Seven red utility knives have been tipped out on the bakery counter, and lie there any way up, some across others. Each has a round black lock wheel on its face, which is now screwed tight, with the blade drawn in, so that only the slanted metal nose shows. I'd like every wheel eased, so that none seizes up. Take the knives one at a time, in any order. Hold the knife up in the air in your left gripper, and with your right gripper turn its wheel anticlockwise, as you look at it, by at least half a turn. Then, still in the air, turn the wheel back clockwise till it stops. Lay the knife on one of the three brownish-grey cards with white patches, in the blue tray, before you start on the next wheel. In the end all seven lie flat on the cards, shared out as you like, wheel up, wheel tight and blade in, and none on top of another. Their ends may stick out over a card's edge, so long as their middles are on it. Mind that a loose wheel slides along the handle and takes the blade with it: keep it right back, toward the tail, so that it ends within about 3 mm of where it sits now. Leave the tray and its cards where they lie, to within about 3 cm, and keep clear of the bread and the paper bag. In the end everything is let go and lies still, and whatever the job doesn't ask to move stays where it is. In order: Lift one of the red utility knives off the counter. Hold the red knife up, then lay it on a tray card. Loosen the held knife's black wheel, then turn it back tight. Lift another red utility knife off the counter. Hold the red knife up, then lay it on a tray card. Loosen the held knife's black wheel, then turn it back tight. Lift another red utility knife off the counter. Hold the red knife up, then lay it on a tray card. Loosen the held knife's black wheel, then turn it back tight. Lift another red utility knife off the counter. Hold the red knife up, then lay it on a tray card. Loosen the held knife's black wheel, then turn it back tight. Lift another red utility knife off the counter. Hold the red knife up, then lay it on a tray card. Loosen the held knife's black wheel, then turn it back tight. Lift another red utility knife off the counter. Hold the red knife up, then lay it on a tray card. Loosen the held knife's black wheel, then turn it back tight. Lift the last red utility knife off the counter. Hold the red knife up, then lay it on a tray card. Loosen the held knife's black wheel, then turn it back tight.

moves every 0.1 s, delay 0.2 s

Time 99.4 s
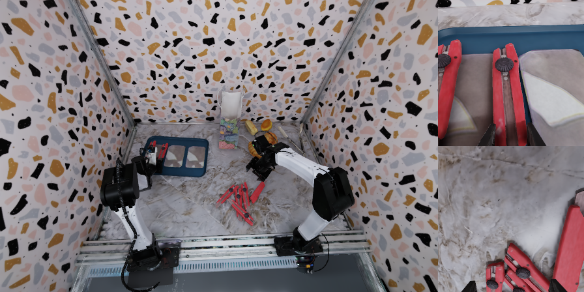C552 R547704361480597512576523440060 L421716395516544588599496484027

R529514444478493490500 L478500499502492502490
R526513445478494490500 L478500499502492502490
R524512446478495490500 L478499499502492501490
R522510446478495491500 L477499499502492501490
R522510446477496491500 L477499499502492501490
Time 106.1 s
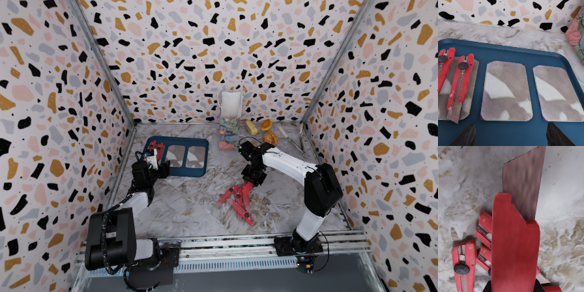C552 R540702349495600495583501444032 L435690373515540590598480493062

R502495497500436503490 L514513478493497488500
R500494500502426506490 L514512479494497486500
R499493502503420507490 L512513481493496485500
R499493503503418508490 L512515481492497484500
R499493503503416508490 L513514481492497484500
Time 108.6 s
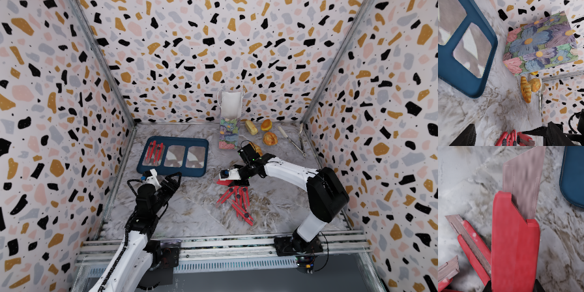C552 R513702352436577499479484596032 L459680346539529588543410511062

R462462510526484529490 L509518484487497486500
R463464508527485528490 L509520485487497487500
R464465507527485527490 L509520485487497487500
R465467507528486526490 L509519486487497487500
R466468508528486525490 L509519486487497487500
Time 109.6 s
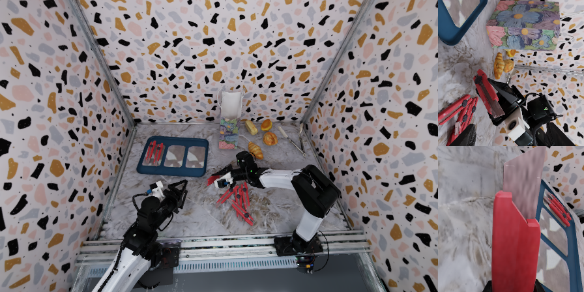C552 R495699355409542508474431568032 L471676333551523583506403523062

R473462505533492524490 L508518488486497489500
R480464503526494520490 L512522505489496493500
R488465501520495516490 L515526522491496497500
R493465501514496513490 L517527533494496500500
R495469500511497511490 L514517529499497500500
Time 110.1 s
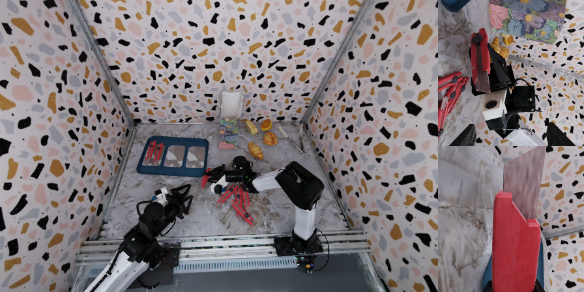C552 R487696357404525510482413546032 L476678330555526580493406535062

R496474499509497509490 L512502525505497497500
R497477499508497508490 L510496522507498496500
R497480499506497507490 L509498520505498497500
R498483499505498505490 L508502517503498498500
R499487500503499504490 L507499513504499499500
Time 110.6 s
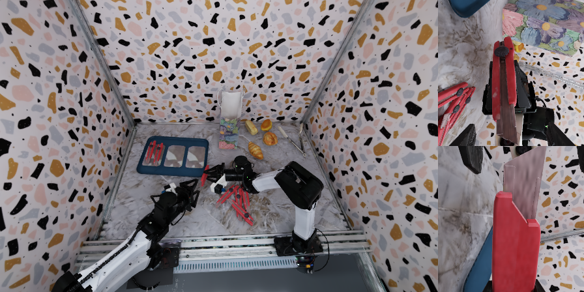C552 R486692357402518509487409540032 L481685339553530579494408539062

R500491501502500502490 L506495513505499498500
R500493502 L505495513504498499500
R500495502 L505497512503499499500
R500496502 L506496512504499499500
R500496501 L504496511503499499500
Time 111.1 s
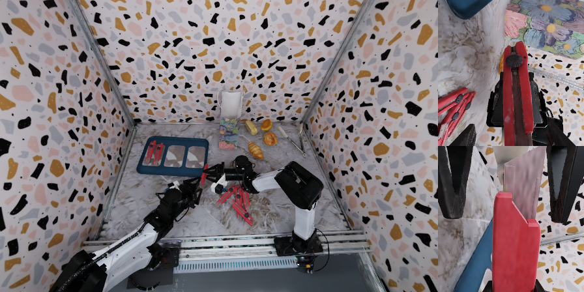C552 R486690356402516508489408538032 L484687343553530579494408539062

R500496501 L504496508503499499500
R500496501 L502494506503499499500
R500498501 L502496505503499499500
L501498505
L500499505
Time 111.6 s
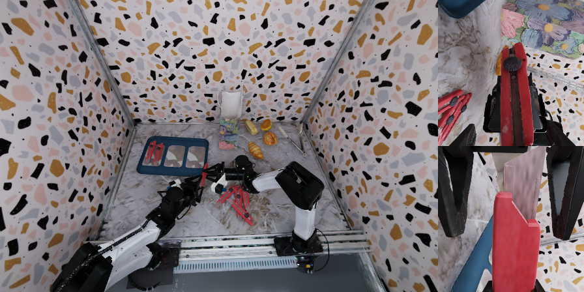C552 R486689356401515508489408537032 L485686344553529580493408538062

L500499504
R500501502 L500498502
hold
hold
hold
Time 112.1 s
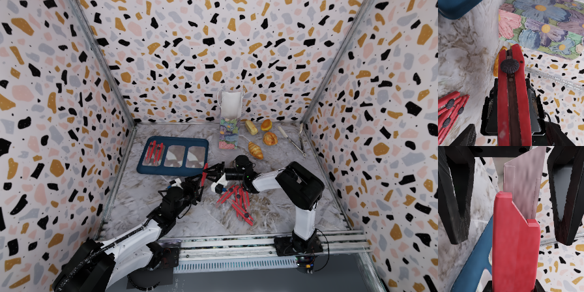C552 R486689356401515508489408537032 L485686346552527581492407536062

hold
hold
hold
L500501500500500501460
L500501500500500501460
L500501500500500501460
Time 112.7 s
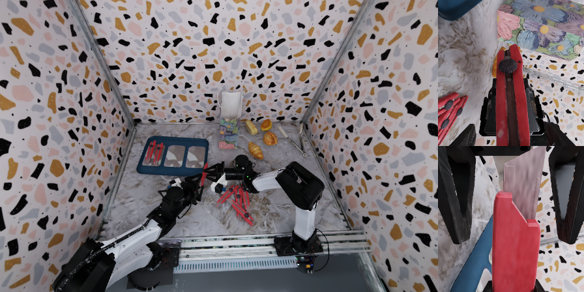C552 R486689357402515508489408538032 L485685346552527581492407536044

L500502499499501501473
L500502499499501501473
L500502499499501501473
L500502499
L500502499
L500502499
L500502499
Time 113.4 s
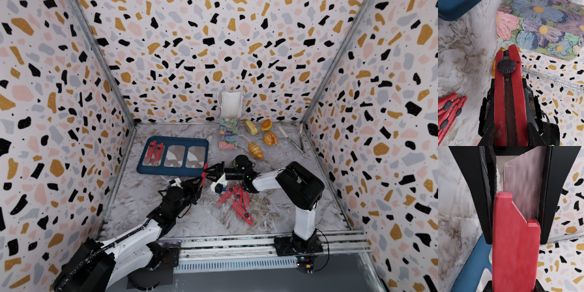C552 R486689357402515508489408538032 L485685346552527581492407536028

L500502499
L500502499
L500503499
L500503499
L500502499
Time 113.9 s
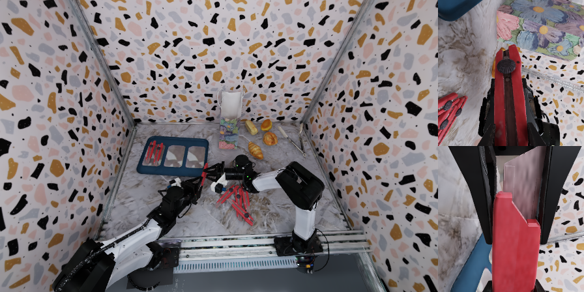C552 R486689357402515508489408538032 L485685346552527581492407536028

R500500500501500501514 L500502499
R500500500501500501512 L500502498
R500500500501500500511 L500502498
L500499500
hold
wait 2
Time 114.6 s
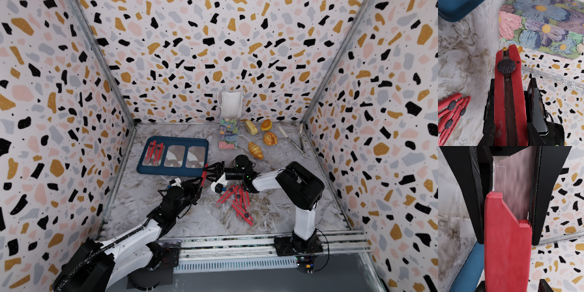C552 R486689357401515508489408537043 L485686346552528580494407536028

hold
R515500498
R530498497
R530497495
R536496494
R537498490
R545503487496497499500
R536504488496497499500
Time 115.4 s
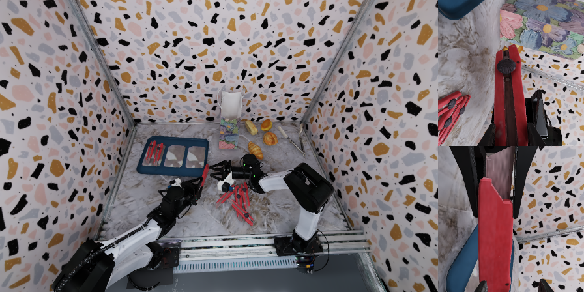C552 R496685357402513511491407535043 L485686345553528580493407537028

R521507488475499501500 L499499501511504515490
R508510488454501503500 L499499501522509531490
R504513489435503505500 L499499501530513544490
R504513490425505506500 L499499501535515551490
R504513491421507506500 L500499500537516554490
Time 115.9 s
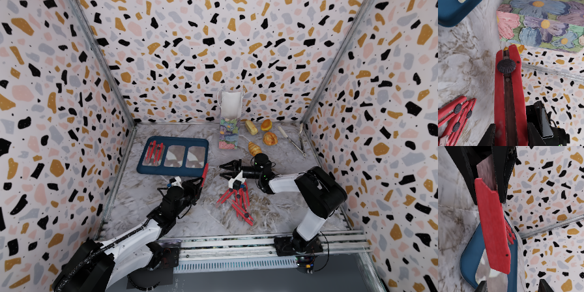C552 R504683357401511511497418557043 L485686345553528580514404525028

R504513492419507506500 L500499500538517556490
R504513492417508506500 L499499501539517557490
R504513492417508506500 L499499501539517557490
R504513492416508506500 L501500501530510547490
R504513492416508506500 L503501500521503536490
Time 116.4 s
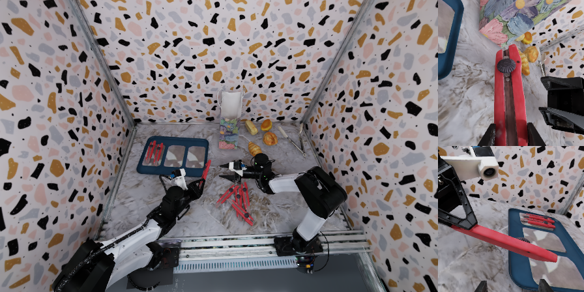C552 R504683356401511510509492599043 L485686345552528580569431479028

R504513493416508506500 L506503500515495530490
R504513492416508506500 L505502502513490528490
R504513492417508506500 L503500505512486528490
R504513492417508506500 L500495508512484527490
R504513492417508506500 L498493509511484527490
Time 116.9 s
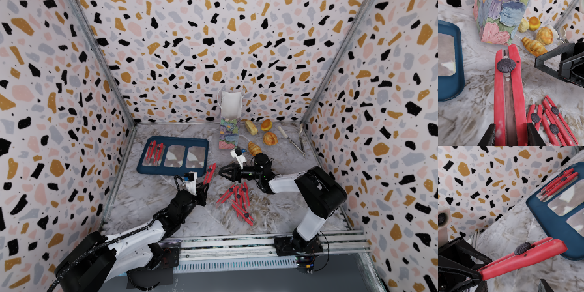C552 R504684356401511511515575564043 L490690343543533584589468467028

R504513493418508506500 L496496508509484528490
R504511493435507501500 L495498506508485530490
R505508494452507495500 L496500504507486531490
R505504495464507489500 L495501503506487532490
R504499498471509485500 L495501502505488532490
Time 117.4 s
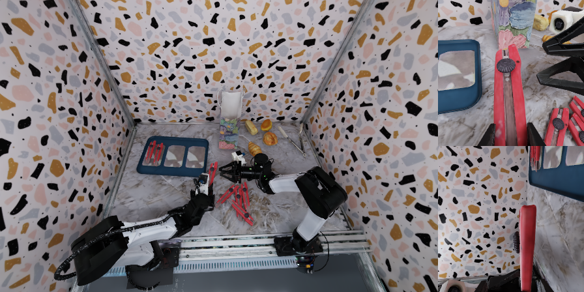C552 R505685355402514511513598488043 L493689344522534591597500476027

R504499500474510481500 L494501501503489533490
R505506498474511477500 L494501500502491534490
R506512496475511474500 L492501500502493527490
R509515495476512472500 L489502499501494519490
R510516494479512470500 L488502499501495513490
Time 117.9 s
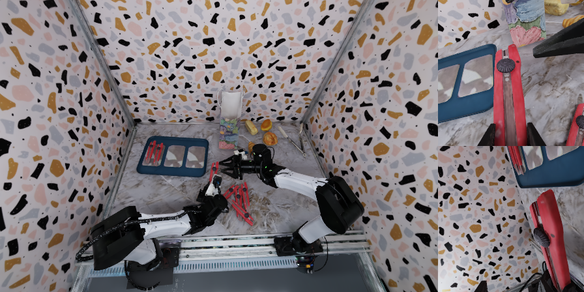C552 R504675357407532517524590464043 L496690345505535594594531484027

R512514493482512469500 L491500499501496510490
R510516493481511469500 L493499499501497508490
R508520494479511470500 L494498499501497507490
R505530496476512470500 L496499500501498505490
R503536495474513470500 L497499500501498504490
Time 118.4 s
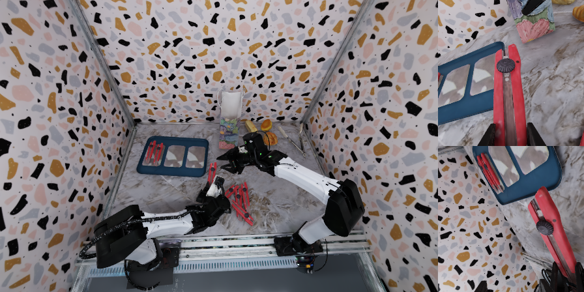C552 R502669359422558523541575448043 L494690344499535594591539486027

R503535494475513470500
R503530493477513470500
R504527493478513469500
R505526492478513468500
R509535489482510474500
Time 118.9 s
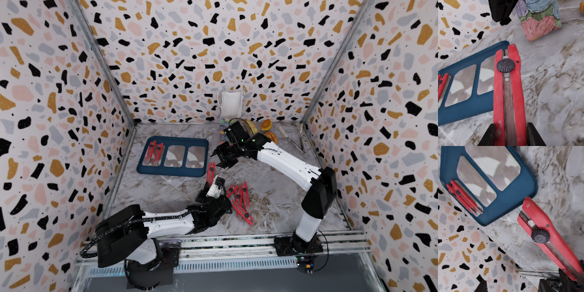C552 R496671363443580518549551429043 L493690344496534594590543488027

R515542485485507480500
R518544483487504484500
R513538488491503488500
R509533490492502490500
R507533490492501491500
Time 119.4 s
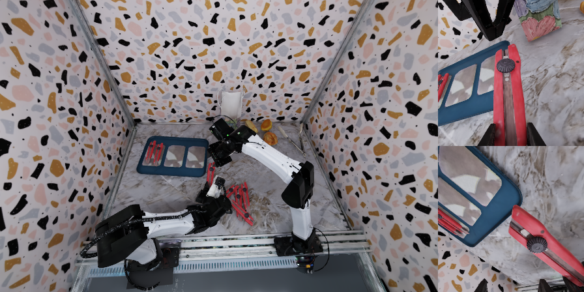C552 R494676363457589514550536421043 L493690344496534594590543489027

R505531491493500492500
R505532492494500493500
R504534491493500493500
R504533492494500493500
R504528492494500493500
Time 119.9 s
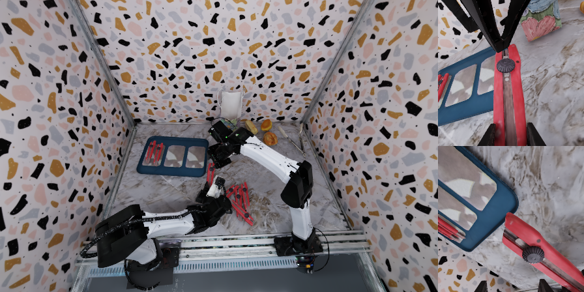C552 R494680363459590513550535421043 L493690344496534594590543489027

R505526491494500493500
R506525491494500492500
R507525491493501492500
R508525491493501492500
R508523491493501493500
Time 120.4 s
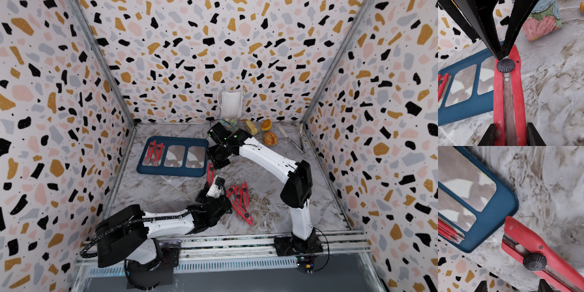C552 R493682363458590513550535421043 L493690344496534594590543489027

R508520491494500493500
R507514491495500495500
R505508494497500497500
R504503496
R502500499
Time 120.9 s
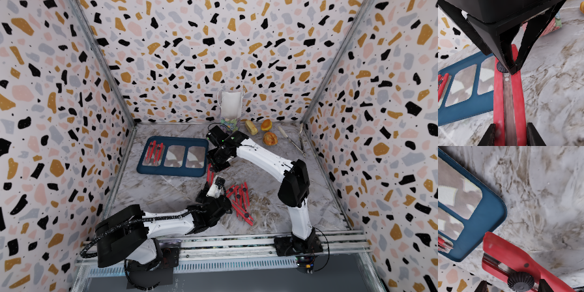C552 R495687361464593509552528419043 L493690344496534594590543489027

R500498500
R500497501
R500497501
R500498501
R500497501
R500497501
R500498501
R500498501
R499498500
R499497501501500500495
R499497501501500500495
R499497502501500500493
R499497502501500500493
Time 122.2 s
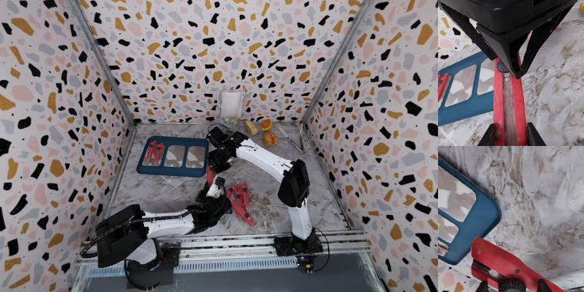C552 R495688360465593508552527419039 L493690344496534594590542489027

R499497502501500500493
R499497502501500501493
R498497502501500501493
R498497502501500501493
R498497502501500501493
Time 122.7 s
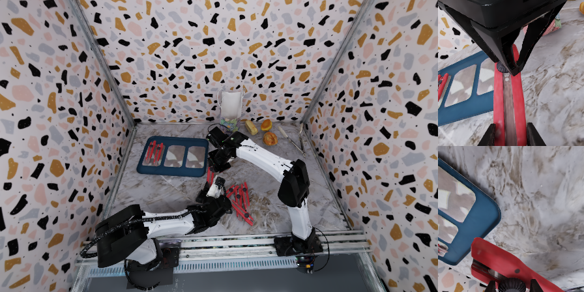C552 R495688360465593508552526419026 L493690344496534594590542488027

R499498501500500500493
R498498502501500501493
R498499502500500501495
R497500501500500501495
R497500501500500501506
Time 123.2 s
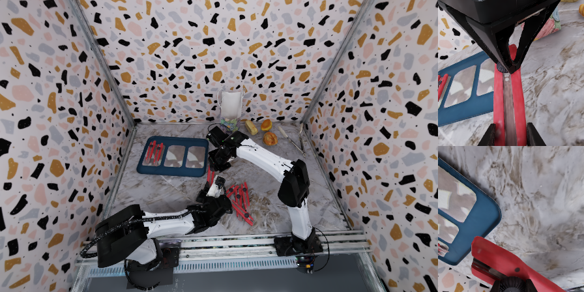C552 R496687361465593508552526419021 L493689344497533594590542489027

R497500501
R498500502509478499500
R497500502517456496500
R497500502525437494500
R498500502528427493500
R498500503530422493500
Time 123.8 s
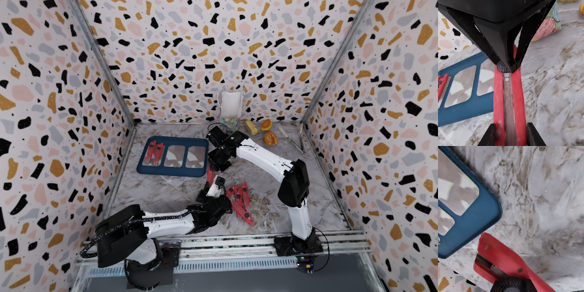C552 R496687361465593508573532440021 L493689344496533594590542489027

R498500503531420493500
R498500502532419493500
R498500502532418493500
R498500502533418492500
R498500503533418492500
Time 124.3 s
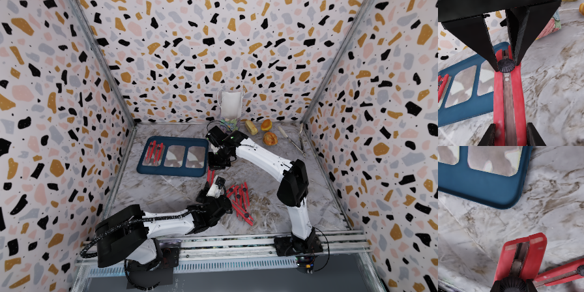C552 R496687361465593507589531535021 L493690344496533594590543488027

R499500503533418492500
R499500504533418493500
R499500504533418493500
R499500505533419493500
R500500506533419493500
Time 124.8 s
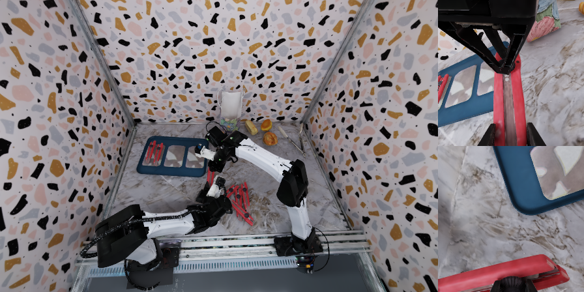C552 R495687361465594507518500598021 L493690344496534594590543488027

R500499506533419493500
R500499507527433494500
R500499507522448496500
R500499508515465498500
R500499508511476499500
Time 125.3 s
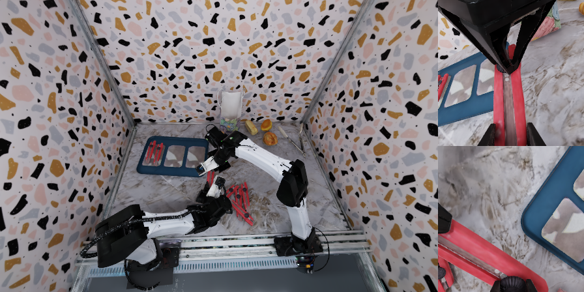C552 R495687361466594506436472572021 L493690344496534594590542488027

R500499509504494501500
R500499510499508502500
R500499510490530505500
R500499510483549506500
R500499510478562507500
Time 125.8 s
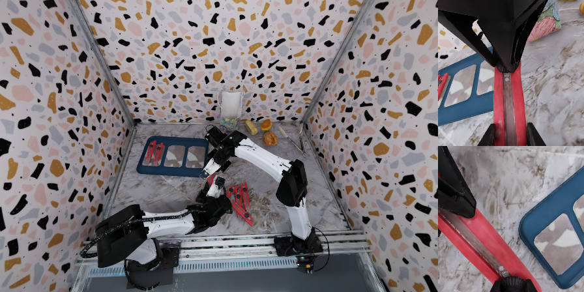C552 R495687361466594506430471565021 L493690344496534594590542489027

R501499510476569508500
R501499510474573508500
R502499510473574509500
R502499510473575509500
R502500510473576509500
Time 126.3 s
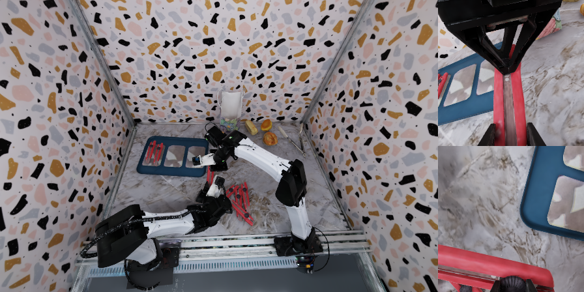C552 R495687362466594506498493600021 L493690344496534594591541489027

R501499510472576509500
R501499510472576509500
R501499509472576509500
R500499509472576509500
R500499509472575509500
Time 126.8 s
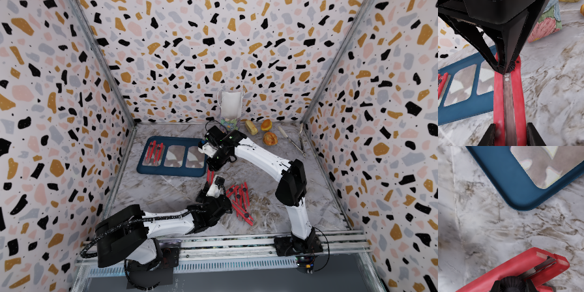C552 R495688361465594507575523562021 L493690344496533594591541489027

R499499509473575509500
R499499509473575509500
R499499509473575509500
R498499508473575509500
R497499508473575509500 L502501499
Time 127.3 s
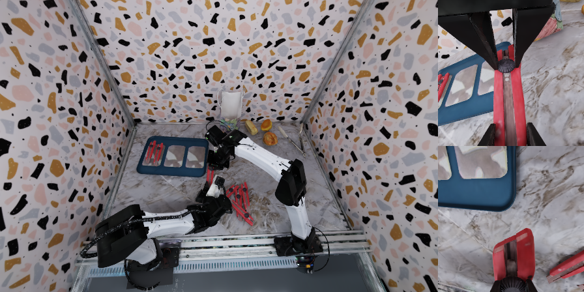C552 R495687361465594506590535473021 L493689344495533594590542490027

R496498507478562508500 L502502499
R494498506483550507500 L502502499
R494498506490532505500 L502502499
R494498506495519504500 L502502499
R493497507498511504500 L501501499
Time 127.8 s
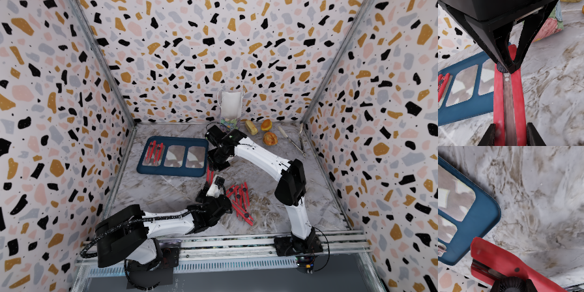C552 R495687361467594506548522415022 L493689345495533594590543490027

R493497507500507504500
R493496507501506504500
R493496507502505504500
R493496507502504504500
R493496507502502504500
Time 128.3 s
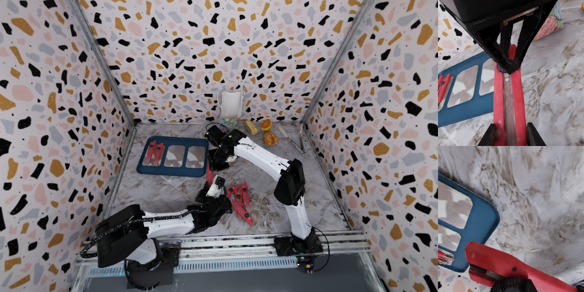C552 R495687361467594505541519411021 L493690344495533594589544489027

R493496507503501503500
R493496507503501503500
R493496507503500503500
R494496507503500503500
R495496506503500503500
